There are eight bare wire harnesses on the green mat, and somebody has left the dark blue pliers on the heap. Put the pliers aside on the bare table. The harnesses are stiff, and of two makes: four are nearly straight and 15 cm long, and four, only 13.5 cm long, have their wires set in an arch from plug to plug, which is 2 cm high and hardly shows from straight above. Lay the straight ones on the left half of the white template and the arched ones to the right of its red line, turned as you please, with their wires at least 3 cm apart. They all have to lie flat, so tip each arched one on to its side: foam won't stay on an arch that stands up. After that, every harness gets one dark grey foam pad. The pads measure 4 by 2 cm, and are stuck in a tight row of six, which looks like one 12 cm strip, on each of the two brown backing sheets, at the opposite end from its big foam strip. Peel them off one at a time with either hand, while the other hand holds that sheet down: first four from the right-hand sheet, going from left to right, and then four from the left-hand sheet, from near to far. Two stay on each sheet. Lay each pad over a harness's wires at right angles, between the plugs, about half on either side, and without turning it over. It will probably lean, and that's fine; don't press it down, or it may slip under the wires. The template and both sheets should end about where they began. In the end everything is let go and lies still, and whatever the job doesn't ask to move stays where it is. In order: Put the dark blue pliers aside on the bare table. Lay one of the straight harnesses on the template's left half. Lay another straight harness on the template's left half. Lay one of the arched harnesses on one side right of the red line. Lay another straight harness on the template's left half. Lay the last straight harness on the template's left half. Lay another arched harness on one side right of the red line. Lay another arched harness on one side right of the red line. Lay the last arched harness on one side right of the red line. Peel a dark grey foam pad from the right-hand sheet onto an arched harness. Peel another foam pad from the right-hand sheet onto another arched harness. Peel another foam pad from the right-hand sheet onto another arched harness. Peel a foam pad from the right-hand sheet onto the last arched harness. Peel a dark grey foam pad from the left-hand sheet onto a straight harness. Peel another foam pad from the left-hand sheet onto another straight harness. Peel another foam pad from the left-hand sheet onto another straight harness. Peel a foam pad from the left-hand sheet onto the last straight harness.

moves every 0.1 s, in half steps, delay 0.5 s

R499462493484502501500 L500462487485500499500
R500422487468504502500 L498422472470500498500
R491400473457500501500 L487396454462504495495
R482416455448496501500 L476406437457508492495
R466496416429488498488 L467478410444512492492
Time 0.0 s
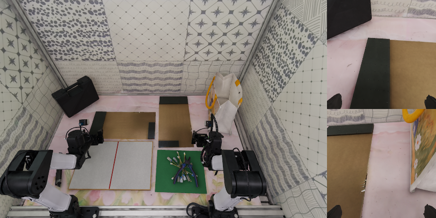C550 R554705378493544590600507504095 L402703379497543590600497505096

R455552393419482496488 L470526398436516490494
R449556383423476493486 L481524399441520489492
R449532387436472490492 L486498406453524488494
R449508396445470489488 L487474413463524488492
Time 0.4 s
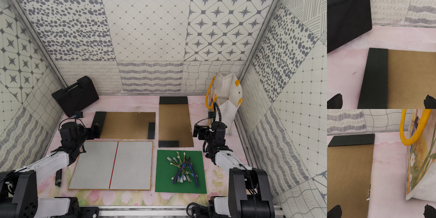C550 R553683380493548587600508504095 L400681378498546589600496504092

R447498400448468488492 L486466415468524488495
R449498401449468486488 L489464414469524487492
R451500402451468482492 L489464414467524486494
R456506400450470480488 L491466415468524484492
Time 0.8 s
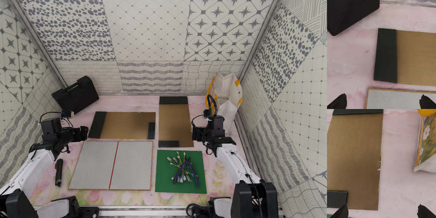C550 R547689366487577563599508510076 L392683365503569573600493503082

R460508400449470477492 L493472416466526483495
R481504426462480481495 L509486433474522485500
R485502432468482480492 L512484439477520484495
R486500437472484480492 L511482441478518485495
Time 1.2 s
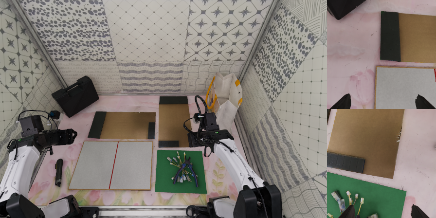C550 R537687354483589542597507524061 L385675355509577563599489499072

R480496441473482482500 L502474447480516486500
R490494457480490486500 L505480458487512489500
R496494462482492487492 L519490471492512489500
R497494465484494488492 L523494480496510491500
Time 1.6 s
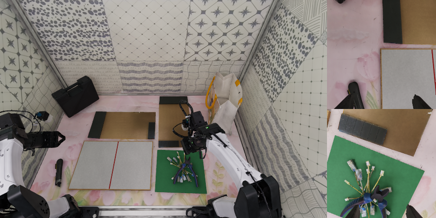C550 R531688343486597522593505536050 L381672346516584551599485494066

R495494466484492488500 L519492489497506492500
R495494469486494488500 L515490492499504493500
R496494471487494489500 L512490495501504494500
R495492473487494489500 L511492496501502494500
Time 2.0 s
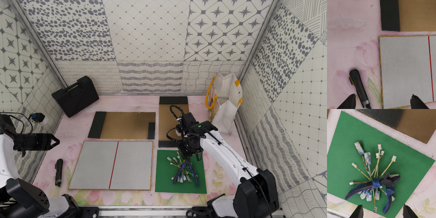C550 R527688337491599511590503543043 L378670340520588544598481492063

R495492473487494489500 L505494498
R496492476489496490500 L503496499
R501494480491498491500
R505494485495498493500
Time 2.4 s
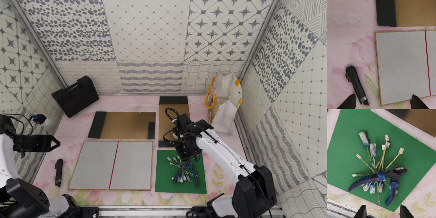C550 R525688334494600506588503547039 L380670339522588542597480490063

R505494489496500494500
R505494489496500494500
R505494489496500494500
R505494489496500496500
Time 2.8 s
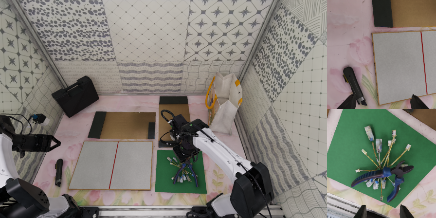C550 R524688332497600502587502550039 L381668339525587543597478489063

R504494493
R503496495
hold
hold
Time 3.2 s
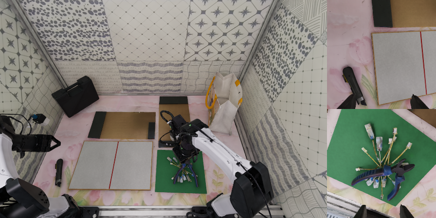C550 R524688331497600501587502550039 L381668339525587543597478489063

hold
hold
hold
R513518491500504500500
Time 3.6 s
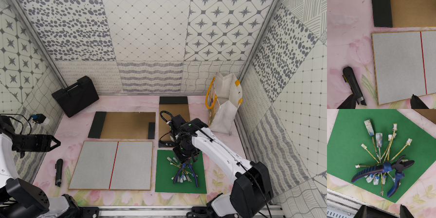C550 R524687330499600500587501550039 L381668339525587543597478489063

R528536480500510500500
R542552469500516500500
R546554469504520502500
R546552476507522504500
R541552480509522504500
R541554480507522504500
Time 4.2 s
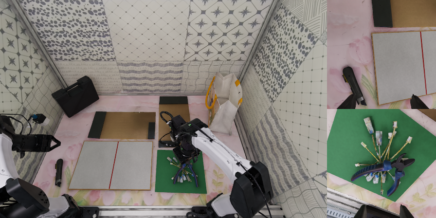C550 R525689328500600498587501549039 L381668339525587543597478489063

R540556482507522504500
R529550490507516504500
R520544496507512504500
R509538504507508504500
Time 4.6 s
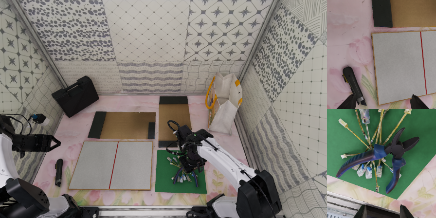C550 R533698321501600496591500541039 L381668339525587543597478489063

R509538504507506504500
R506536505507506504500
R504534504505504503500
R501532507505502503500
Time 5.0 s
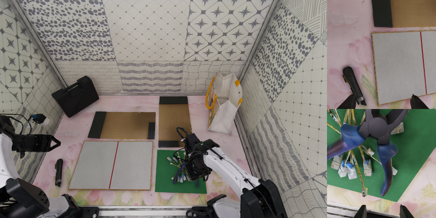C550 R539706317501600496594500533039 L381668339525587543597478489063

R502530505505502503500
R503526504
R504524502
R503524504
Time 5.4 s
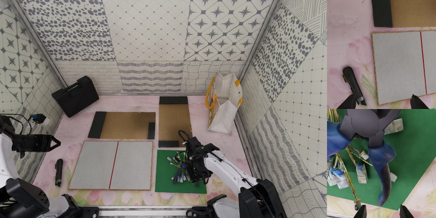C550 R540711317501600497595500531039 L381668339525587543597478489063

R504526502
R504528500
R504520500
R504516500
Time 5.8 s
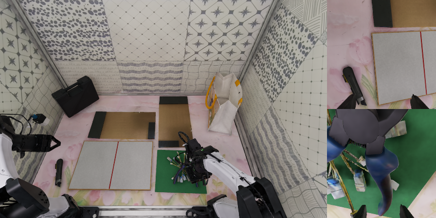C550 R539714317500600498595500531039 L381668339525587543597478489063

R504510500
R504510500
R506510496
R506510496
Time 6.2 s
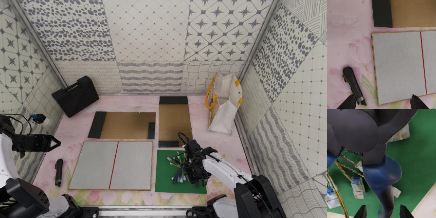C550 R539717317500600498595500531039 L381668339525587543597478489063

R506508496
R503504499
hold
hold
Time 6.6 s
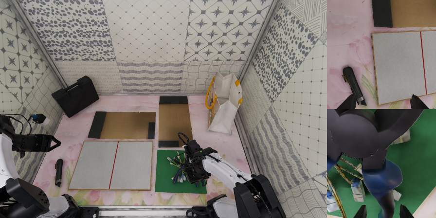C550 R539717318500600499595501531039 L381668339525587543597478489063

hold
hold
hold
R500498500500500500461
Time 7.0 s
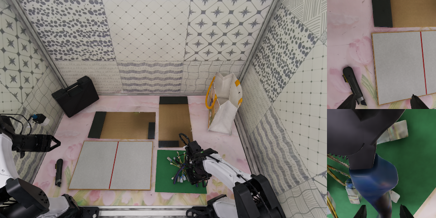C550 R540718317500600499595500530039 L381668339525587543597478489063

R500498500500500500461
R500498500500500500485
R498498499500500500491
R498498499500500500491
R498498499500500500491
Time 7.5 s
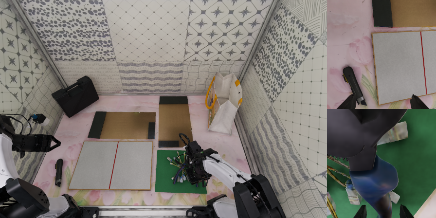C550 R540718317500600499595500530016 L381668339525587543597478489063

R497476501
R497454501
R498412504
R498382508
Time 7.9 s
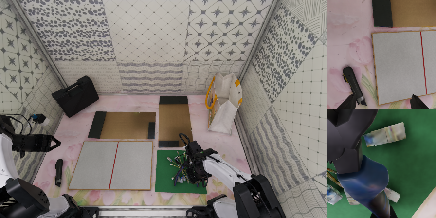C550 R540718318500600500595500530010 L381668339525587543597478489063

R523388507504506497491
R554412500499510493491
R580454493496512489491
R588480494496510485491
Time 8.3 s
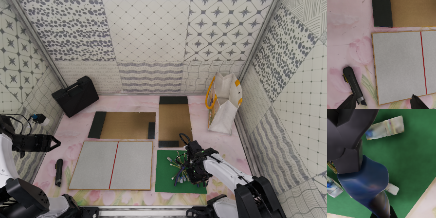C550 R541714317501600499595500530010 L381668339525587543597478489063

R585492504501506485491
R583494512504504487491
R584498515507504486491
R585500518509502487491
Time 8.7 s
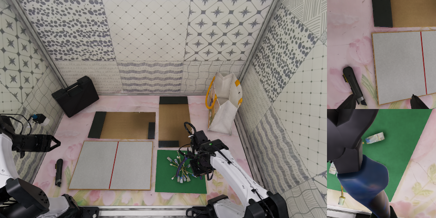C550 R546699320501600502597499523010 L381668339525587543597478489063

R585502522509502487491
R585502527510502485491
R586502529508502484491
R588502530508504484491
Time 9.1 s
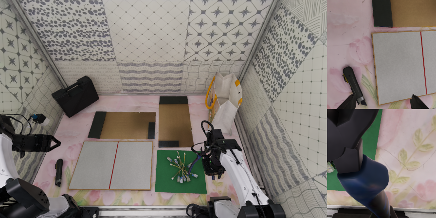C550 R560698320507600501599493513010 L381668339525587543597478489063

R590508531505504485491
R590510536504504487491
R572530536492500494491
R558546536483498503491
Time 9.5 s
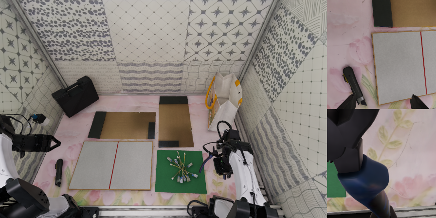C550 R573699321512599503599488506010 L381668339525587543597478489063

R538554532479496507491
R524552528478496509491
R516530521487496505491
R513524520489498504491
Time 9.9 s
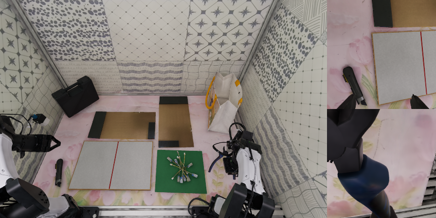C550 R584703321515599498599485500010 L381668339525587543597478489063

R511522514489498504491
R509522513489498504491
R508522511489498504491
R506516510492498503491
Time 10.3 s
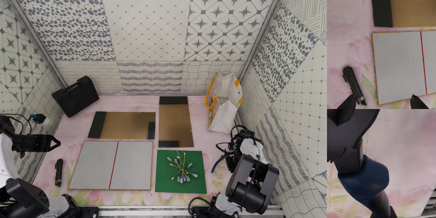C550 R588713324508598483600492503010 L381668339525587543597478489063

R506514510492498503491
R507512508492498503491
R505512507492498503491
R504514504492498503491
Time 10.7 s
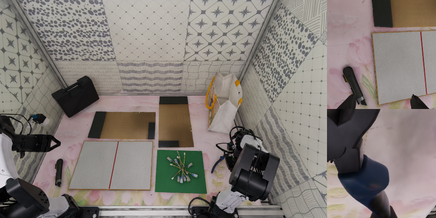C550 R588717325506597478600495503010 L381668339525587543597478489063

R504514504492498503491
R504510504492498503491
R504504506
R504500504
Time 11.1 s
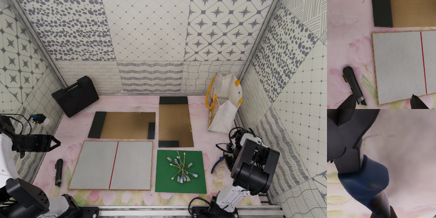C550 R589719325504597474600497503010 L381668339525587543597478489063

hold
hold
hold
R500500500497498501521
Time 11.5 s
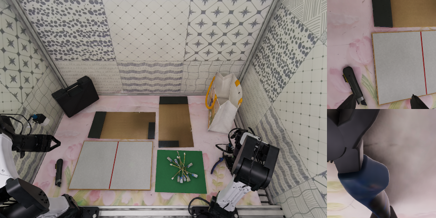C550 R589721326502596472600499503010 L381668339525587543597478489063

R499498497497498501521
R498498495497500501517
R496500494
R498502495
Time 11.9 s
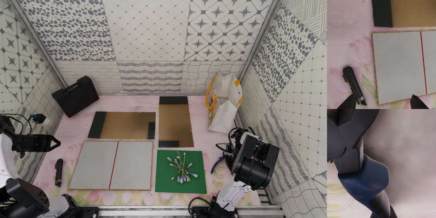C550 R589721326503596472600498504010 L381668339525587543597478489063

hold
R499472497513500493500
R499442497525500486500
R499416497540500478500
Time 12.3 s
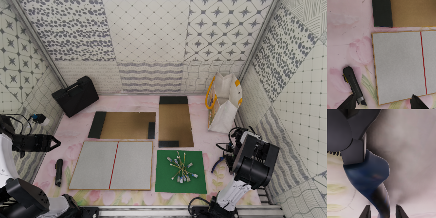C550 R589720326503596471600499504030 L381668339525587543597478489063

R502404501546498474500
R494408499547498477500
R487414500545496478500
R462434501534492486500
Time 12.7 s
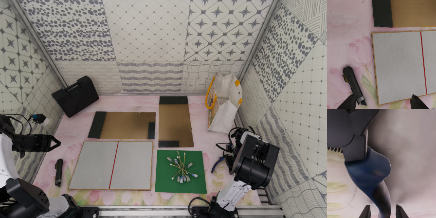C550 R589718326504597474600497504030 L381668339525587543597478489063

R439448506526488493500
R419474506512484504500
R412490501503486508500
R410496502499488511500
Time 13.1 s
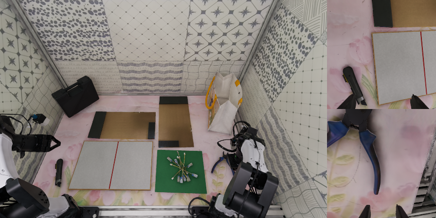C550 R589703326517598498598483502030 L381668339525587543597478489063

R409496504499490511500
R410492507501490512500
R410488511501492512500
R409484513500492513500
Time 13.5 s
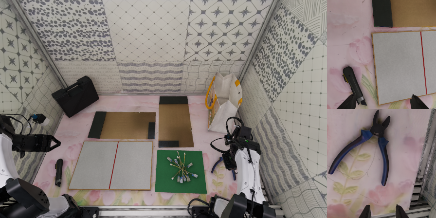C550 R578694326520597511597479513030 L381668339525587543597478489063

R408486515500492513500
R404488513499492515500
R403490512499492515500
R401490511496492516496
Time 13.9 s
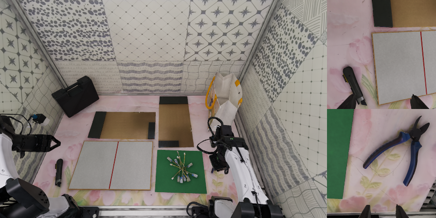C550 R564694326516598508595483526030 L381668339525587543597478489063

R401490511496492516500
R406490509496494516500
R417490510497494514500
R429490507498496513500
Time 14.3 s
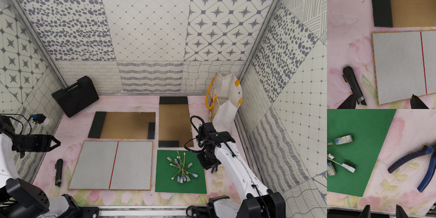C550 R550693327511599506592487537030 L381668339525587543597478489063

R450492506499500511500
R455494505499502511500
R460494505499500511500
R457494505499500511500
